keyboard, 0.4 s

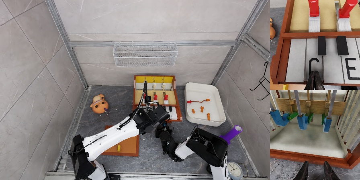R 156 822 441, -6 22 97, 100 -4 7, 29. L 43 629 381, -1 73 68, 100 5 -4, 3. Camera 877, -2 73 68, 100 2 0

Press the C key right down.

R> d45 r1 s15 k1 q8 j2 L> a2 f15 s6 k2 e1 j2
